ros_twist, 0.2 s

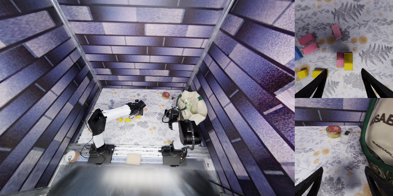R 369 -327 79, 89 -17 -43, -16 -98 7, 94. L 323 32 102, 45 1 -89, 0 -100 -1, 80. Camera -126 -69 894, 63 0 -78, 2 -100 2

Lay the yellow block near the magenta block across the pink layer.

right_twist: {linear: {x: 0.000, y: 0.000, z: 0.000}, angular: {x: 0.00, y: 0.00, z: 0.00}}
right_gripper: {position: 0.094}
left_twist: {linear: {x: -0.061, y: 0.125, z: -0.013}, angular: {x: 0.04, y: 0.43, z: -0.07}}
left_gripper: {position: 0.080}
